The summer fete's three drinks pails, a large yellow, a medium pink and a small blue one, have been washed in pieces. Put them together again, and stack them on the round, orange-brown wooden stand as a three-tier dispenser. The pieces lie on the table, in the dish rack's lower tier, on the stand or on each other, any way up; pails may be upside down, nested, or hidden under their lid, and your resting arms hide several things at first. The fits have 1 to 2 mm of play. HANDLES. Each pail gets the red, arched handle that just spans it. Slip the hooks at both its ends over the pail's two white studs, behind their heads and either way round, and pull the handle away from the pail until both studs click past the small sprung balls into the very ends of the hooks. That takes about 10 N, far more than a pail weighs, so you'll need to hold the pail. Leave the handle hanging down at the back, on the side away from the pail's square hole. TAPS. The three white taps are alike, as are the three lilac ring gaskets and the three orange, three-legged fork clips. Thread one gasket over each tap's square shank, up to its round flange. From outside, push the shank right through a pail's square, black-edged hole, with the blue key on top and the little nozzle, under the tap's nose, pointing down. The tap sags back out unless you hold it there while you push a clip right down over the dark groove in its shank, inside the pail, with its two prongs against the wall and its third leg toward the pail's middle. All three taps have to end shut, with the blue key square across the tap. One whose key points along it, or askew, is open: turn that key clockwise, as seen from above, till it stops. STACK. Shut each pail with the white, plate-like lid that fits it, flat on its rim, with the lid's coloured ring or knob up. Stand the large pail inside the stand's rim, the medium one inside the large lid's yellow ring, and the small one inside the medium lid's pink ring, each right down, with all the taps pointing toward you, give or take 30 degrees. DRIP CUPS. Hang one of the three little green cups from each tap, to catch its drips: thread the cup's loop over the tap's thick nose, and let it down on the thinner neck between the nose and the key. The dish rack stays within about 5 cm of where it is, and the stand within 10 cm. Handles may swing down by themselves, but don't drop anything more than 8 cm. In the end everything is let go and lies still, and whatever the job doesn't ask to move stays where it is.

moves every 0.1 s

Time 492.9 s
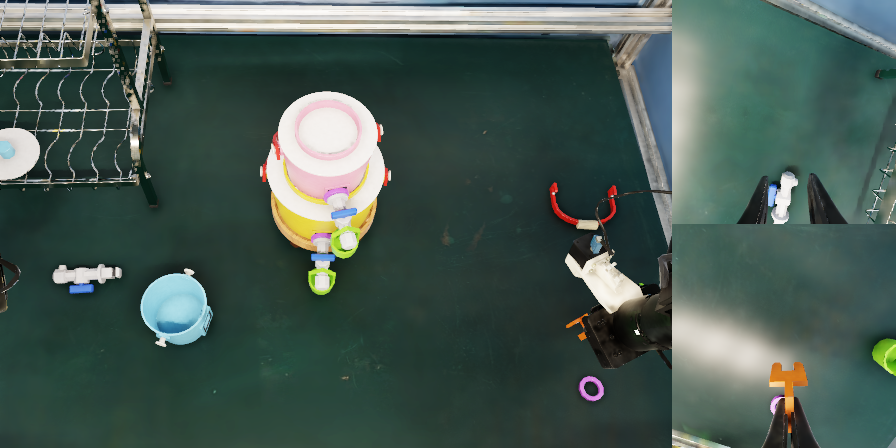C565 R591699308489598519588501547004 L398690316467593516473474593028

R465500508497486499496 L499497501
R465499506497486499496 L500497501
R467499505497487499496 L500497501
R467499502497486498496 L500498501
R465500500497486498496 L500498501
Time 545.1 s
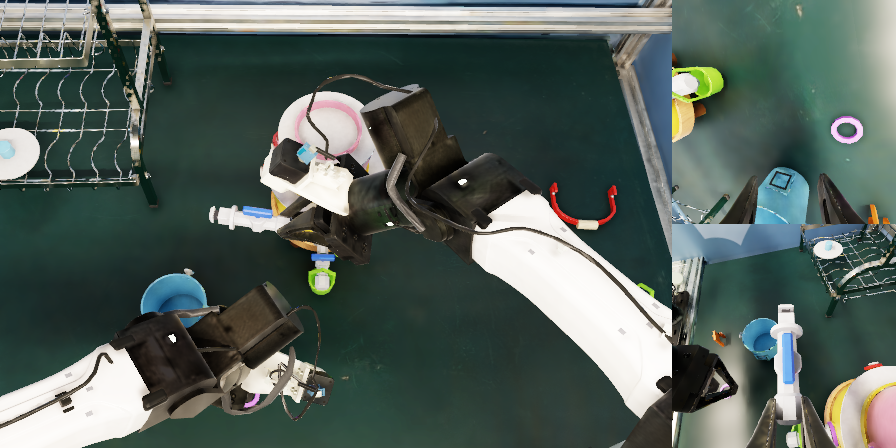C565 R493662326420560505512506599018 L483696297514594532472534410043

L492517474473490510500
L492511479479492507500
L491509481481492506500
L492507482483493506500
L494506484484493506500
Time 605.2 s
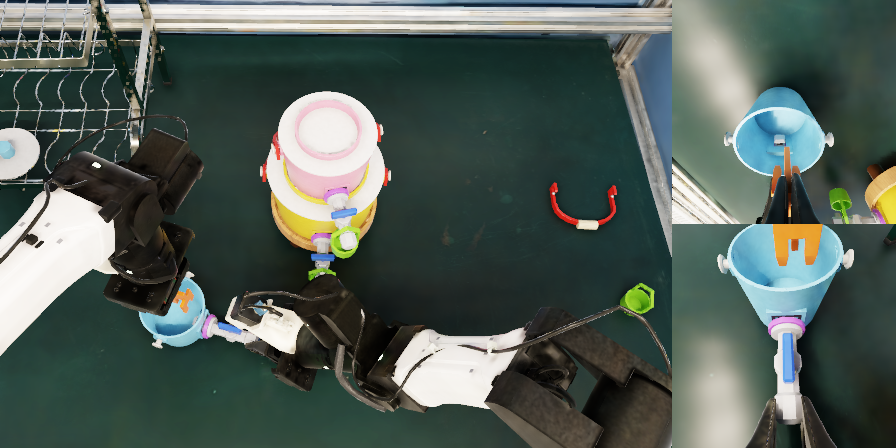C565 R482710306425563520528502596018 L457691315504600499529500596004

L502520495497499501496
L501516496497499501496
L501513496497499501496
L500512496497500501496
L500512495496500501496
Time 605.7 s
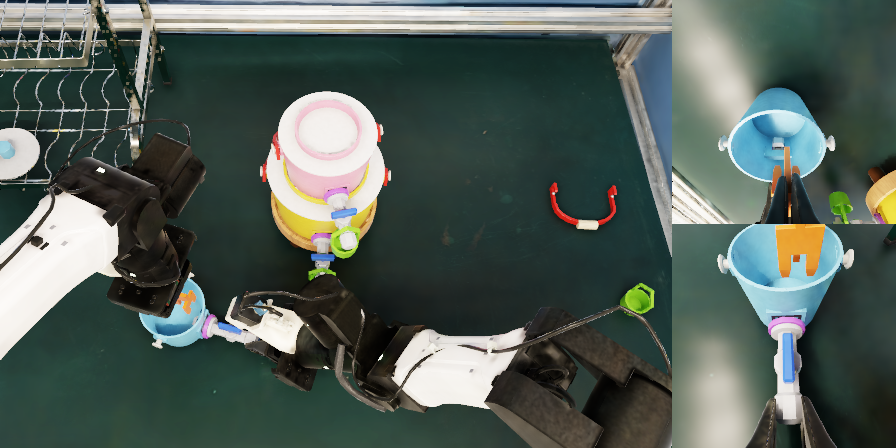C565 R482710306425563520528502596018 L457693316505600499529499596004

L500512495496500501496
L500510495496500501496
L500506496
L501502498
hold
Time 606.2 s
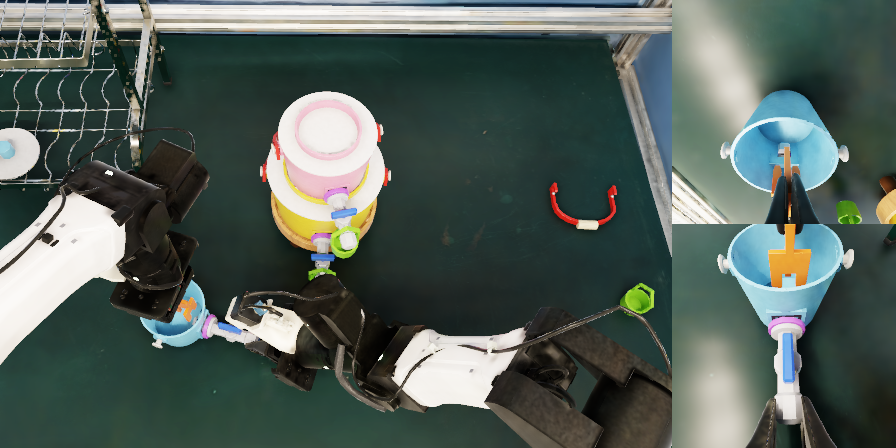C565 R482710306425563520528502596018 L457696314504600496529503596004

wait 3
L499502499501500501496
L499504498502499501496
L499507498
L499506500
L499503503504500500496
L499500504504500500496
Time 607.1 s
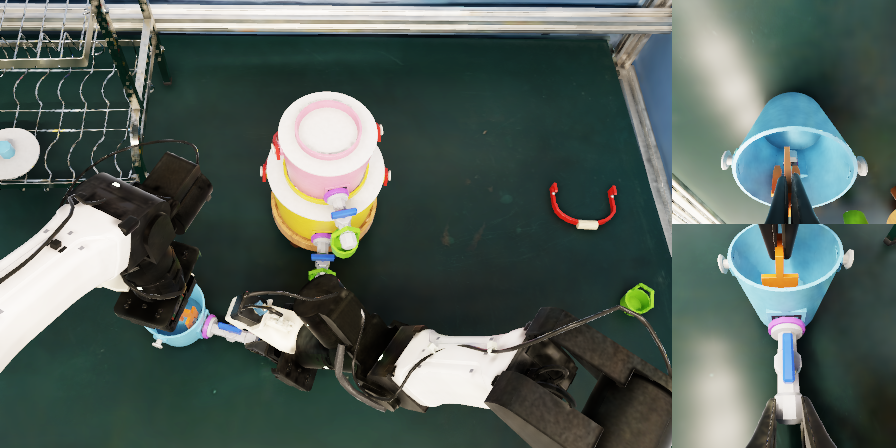C565 R482710306425563520528502596018 L457700313503600495528504596004

L499498504503500500496
L502496504503500501496
L504496502
L504496502
L504496502
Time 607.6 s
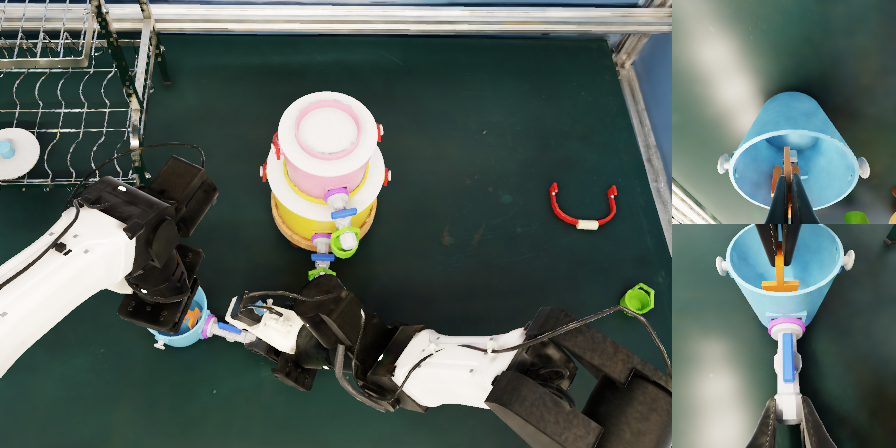C565 R482710306425563520528502596018 L458700312503600496528503596004

L503496503
L503496503
L503495503
L503495503
L502496503
L500497503
L501497503
L501497503
L501497503
L501497503
L501497503
L501497503
L501497503
L501497503
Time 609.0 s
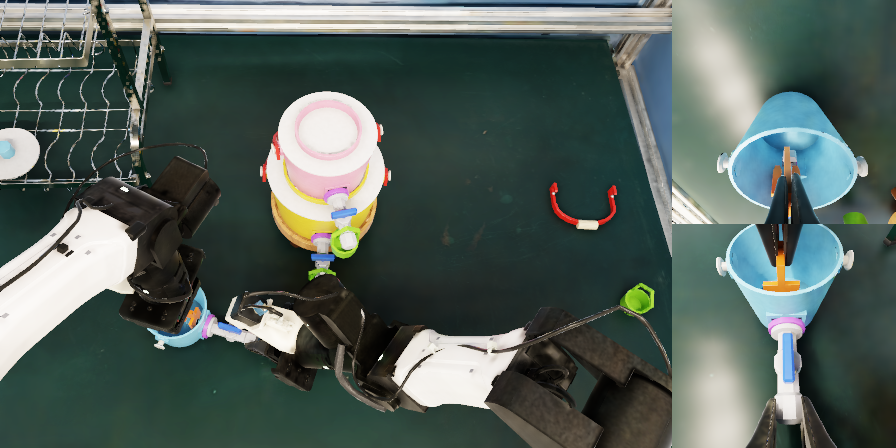C565 R482710306425563520528502596018 L458700312502600497528503596004

L500497503
L500498502
hold
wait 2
L500496501501501499496
L499493502
